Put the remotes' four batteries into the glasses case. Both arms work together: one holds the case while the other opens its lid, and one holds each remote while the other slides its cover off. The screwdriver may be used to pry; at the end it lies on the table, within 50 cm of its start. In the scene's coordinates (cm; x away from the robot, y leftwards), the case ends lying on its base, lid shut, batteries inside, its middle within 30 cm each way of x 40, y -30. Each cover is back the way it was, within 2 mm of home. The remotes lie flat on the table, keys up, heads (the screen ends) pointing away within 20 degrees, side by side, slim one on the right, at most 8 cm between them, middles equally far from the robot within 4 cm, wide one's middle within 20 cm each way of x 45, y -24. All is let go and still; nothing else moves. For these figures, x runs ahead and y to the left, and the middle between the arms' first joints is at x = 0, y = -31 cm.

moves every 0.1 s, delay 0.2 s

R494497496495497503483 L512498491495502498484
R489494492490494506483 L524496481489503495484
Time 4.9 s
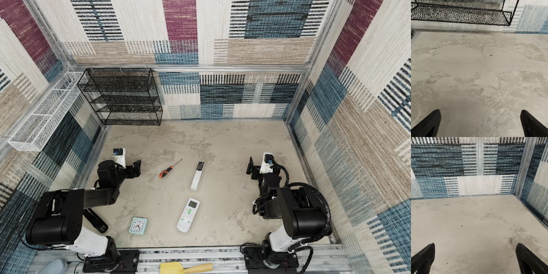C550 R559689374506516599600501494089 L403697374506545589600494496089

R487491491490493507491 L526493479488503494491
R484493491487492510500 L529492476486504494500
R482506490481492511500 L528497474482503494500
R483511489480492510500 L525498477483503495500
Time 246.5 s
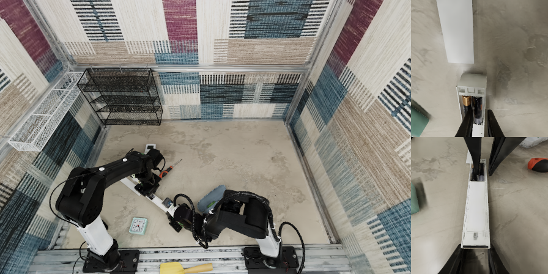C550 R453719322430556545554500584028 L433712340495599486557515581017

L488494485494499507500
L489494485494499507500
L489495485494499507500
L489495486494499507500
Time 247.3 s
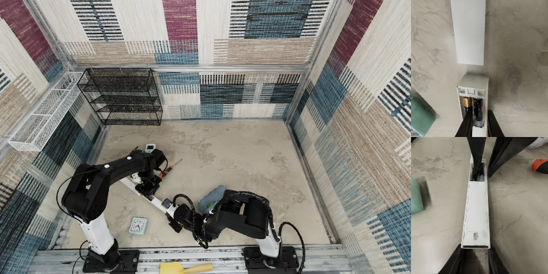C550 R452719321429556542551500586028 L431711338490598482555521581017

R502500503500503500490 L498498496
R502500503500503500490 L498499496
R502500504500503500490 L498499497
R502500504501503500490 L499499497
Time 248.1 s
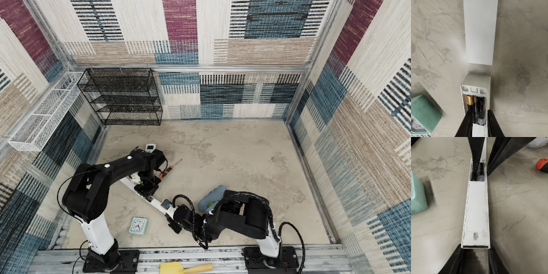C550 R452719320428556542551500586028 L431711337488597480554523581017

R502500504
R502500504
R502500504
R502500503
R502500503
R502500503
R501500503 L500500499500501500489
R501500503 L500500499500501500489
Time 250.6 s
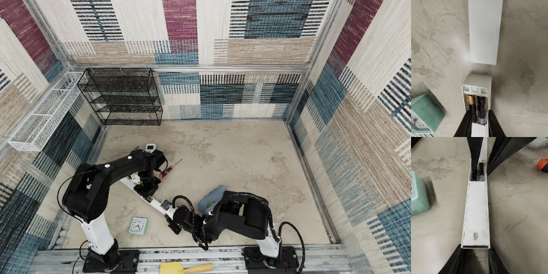C550 R451719320428556542551501586028 L430710336487597479555525580019

R503500504 L503501502
R503500505 L503501502
R503500505 L503501502
R503500504 L503504502506500495500
R503500504 L502506501511500492500
R503500505 L503506502510500492500
R503500505 L503506502505500494500
R503500505 L503505502501500497500
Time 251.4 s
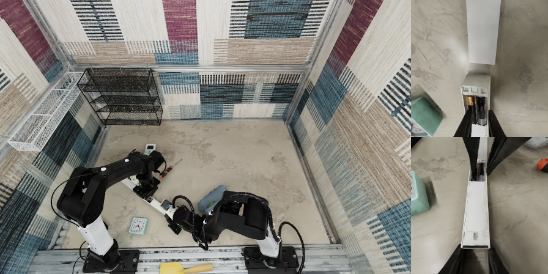C550 R451719320428556542551501586028 L430711336492599488556515582019

R503500505 L502505502
R503500505 L503505502
R503500505 L503505502
R503500505 L502505502
R503500505 L503505502
R503500505 L503505502501500498488
R503500505 L502505502501499498488
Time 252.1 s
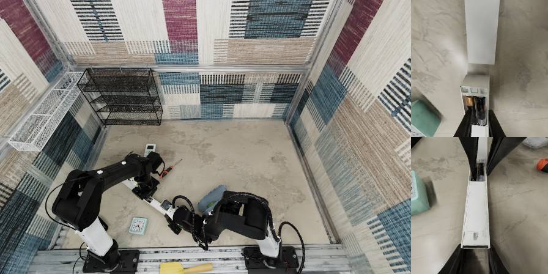C550 R451719320428556542551501586028 L430711336492599488556514581019

R503500505 L501504500500500498495
R503500505 L499504497
R503500505 L499504497
R503500505 L499504497
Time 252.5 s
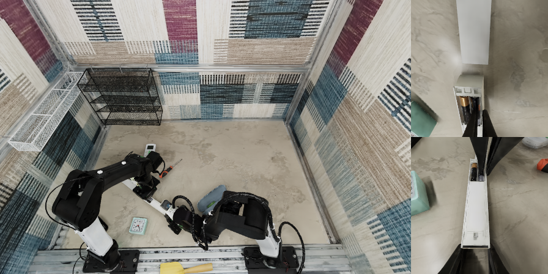C550 R451719320428556542551501586028 L431711337494599490557512582007

R503500505 L499504497
R503500505 L499504497
R503500505 L499504497
R503500505 L499504497
R503500505 L499504497
R503500505 L499504497
R503500505 L499504497
R503500505 L499504497
R503500505 L499503497503499496500
R503500505 L499503497508499493500
R503500505 L499503497512499490500
R503500505 L500502498513499489500
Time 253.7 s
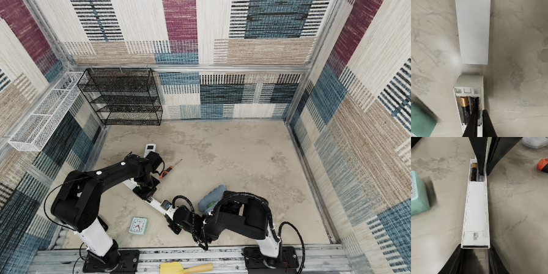C550 R451719320428556542551500586028 L431711337496600494557507582007

R503500506 L500502499514500489500
R504500507 L501502500514500489500
R504500507500503499490 L501502500514501489500
R503500506 L502502503515501488500
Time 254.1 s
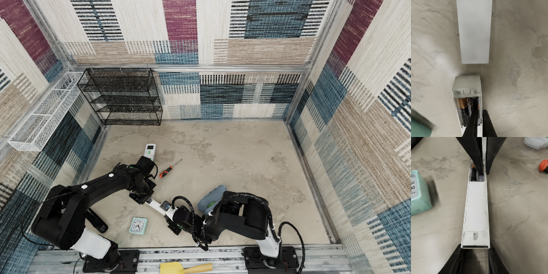C550 R451719319428556542550500586028 L430711335507599510556488582006

R503500505 L504502508518501487500
R502500504 L505501511519501487500
R502500504 L505501511519501487500
R502500504 L505501511519501488500
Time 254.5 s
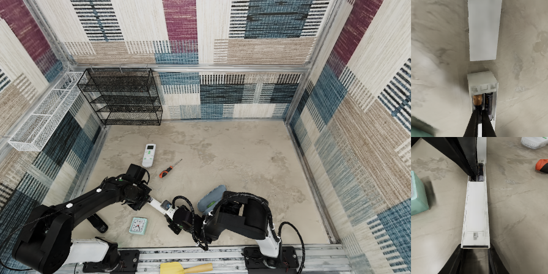C550 R451719320429555543551500586028 L429710333518595524553470579005

R502500504 L505500511514501491500
R502500504 L504501511509501495500
R502500504 L504500511506501497500
R502500504 L504499511505501498500
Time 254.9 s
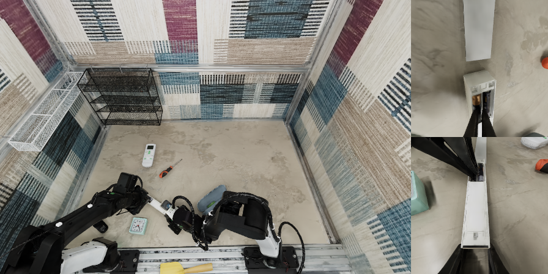C550 R451719320429555543551500586028 L429710332526590536550456575005

R502500504 L504500511505501498500
R502500504 L504501511505501498500
R502500504 L504500511505501498500
R502500504 L504500511505501498500
R502500504 L504500511505501498513
R502500504 L504500511505501498513
R502500504 L503501509504501498507
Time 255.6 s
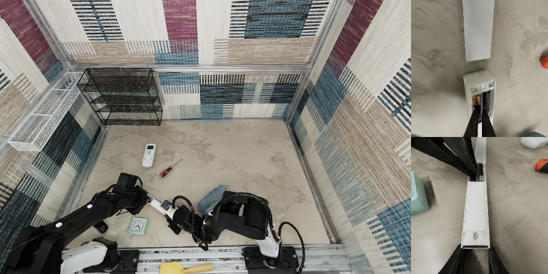C550 R451719320429555543551500586028 L429710333527589537550454574014

R502500504 L501502507
R502500504 L501502507
R502500504 L501503507
R502500504 L501503507497500503500
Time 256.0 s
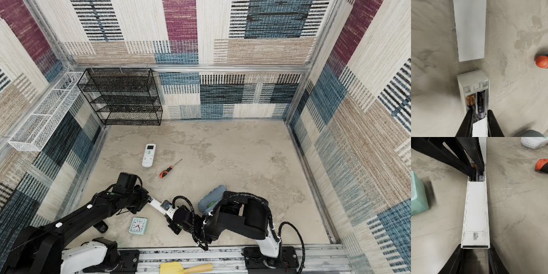C550 R451719320429555543551500586028 L430710334528589537550454573017

R502500504 L501502507490500506500
R502500504 L501501508485499509500
R502500504 L500501508484499511500
R502500504 L500501507485498512500
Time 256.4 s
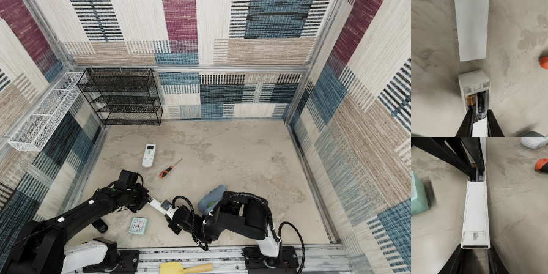C550 R451719320429555543552500586028 L430710334523594524552467579017

R502500503 L499501506485498513500
R502500503 L499501506485498513500
R501500503 L499500507485498513500
R502500503 L499500507485498513500
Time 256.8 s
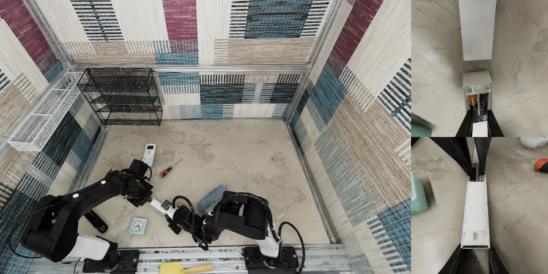C550 R451719320429555543552500586028 L430711334512599507556488582017

R501500503 L499499507486499514500
R502500503 L499498508486500515500
R501500503 L499499508487500515500
R501500503 L500500510493499511500
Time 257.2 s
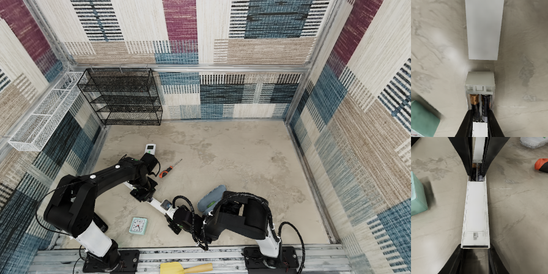C550 R451719320429555543552500585028 L430710334497599486557513581017

L502501514501498505500
R499500498 L502501514505498502500
R498500496499496499490 L504503518507498500500
R495500492499494499490 L507505523510498499500
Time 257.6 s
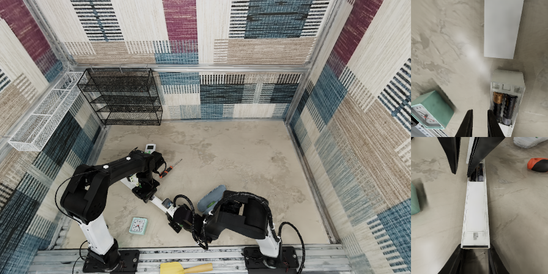C550 R453719323432555548557499582028 L429709331487595472556531577017

R494500489499493500490 L509506527511498498500
R494500489499493500490 L510506527512499497500
R494500489499493500490 L511505527511499496500
R494500489499493500490 L510503524511500496500
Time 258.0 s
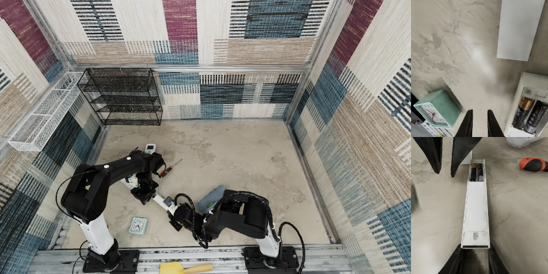C550 R453719324432555548558499582028 L428710331485594471554533578017

R494500489499493500490 L508502519508500496500
R494500489499493500490 L506502512506500497500
R494500489499493500490 L504501507503500498500
R494500489499493500490 L503501506
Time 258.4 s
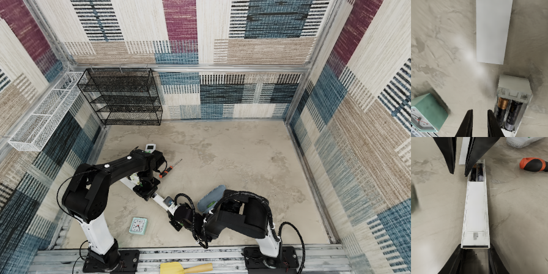C550 R453719324432555549558499582028 L430710335487597477554526580017

R494500489499493500490 L503501506
R494500489498493500490 L503501506502500499489
R493500488498493500490 L502501505502500499489
R493500488498493500490 L501500502501500499495
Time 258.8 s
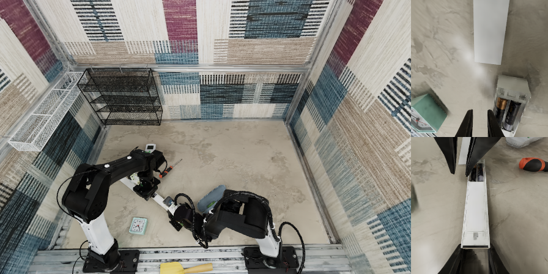C550 R454719324432555549558499581028 L430711336488597479555525580011

R493500488498493500490 L499500497
R493500488498493500490 L499500497
R493500488498493500490 L499500497
R493500488498493500490 L499500497
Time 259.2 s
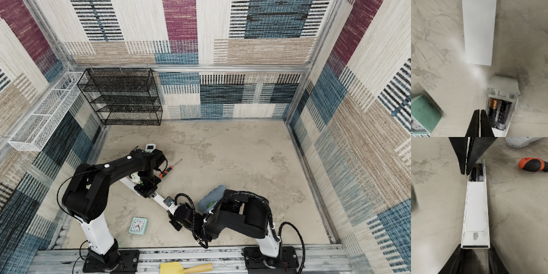C550 R454719324432555549558499581028 L431711337489597480555523581003

R493500488498493500490 L499500497
R493500488498493500490 L499500497
R493500488498493500490 L500500497
R493500488498493500490 L500500497
R493500488498493500490 L499500497
R493500488498493500490 L499500497
R494500488498493500490 L499500497
R494500488498493500490 L500500497
R493500488498493500490 L499500497
R493500488498493500490 L499500498
R493500488498493500490
R493500488498493500490
R493500488498493500490
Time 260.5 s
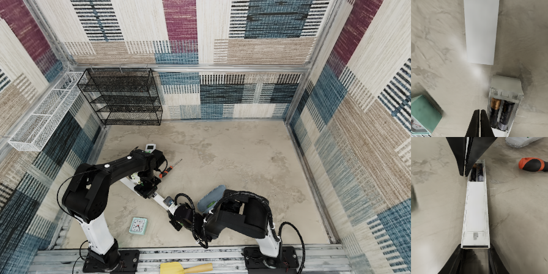C550 R454719324432555549558499581028 L431711337489597480555523580003

R493500488498493500490 L500499500500500501517
R493500488498493500490 L499499500500500501517
R493500488499493500490 L500499501501500500509
R493500488499493500490 L502500505
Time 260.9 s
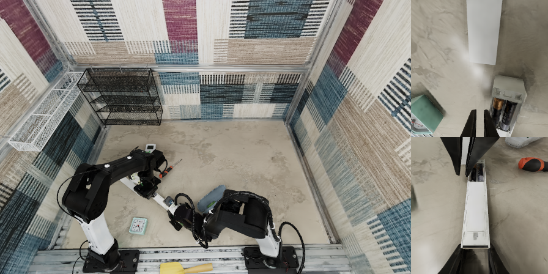C550 R454719325432555549558499581028 L430711335487597477554526580018

R493500488499493500490 L502500505
R493500488498493500490 L502500505
R493500488498493500490 L502500505
R493500488499493500490 L502500505
R493500488499493500490 L502503504507500496500
R493500488498493500490 L501506504512500493500
R493500488498493500490 L502505503510500493500
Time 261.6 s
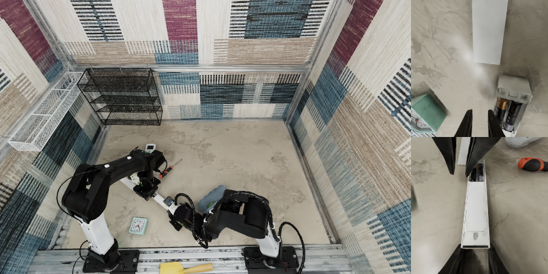C550 R454719325433555549558499581028 L430711335488597479555524580019

R493500488498492500490 L503502504506501495500
R493500487498492500490 L503501504502500497500
R493500487498492500490 L502501502
R493500487498492500490 L501501502
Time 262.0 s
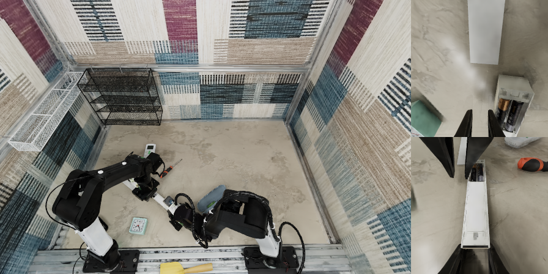C550 R454719325433555549559499581028 L430712335492599487556515581019

R493500487498492500490 L501501502
R493500487498492500490 L501501502
R493500486498492500490 L501501502
R492500486498492500490
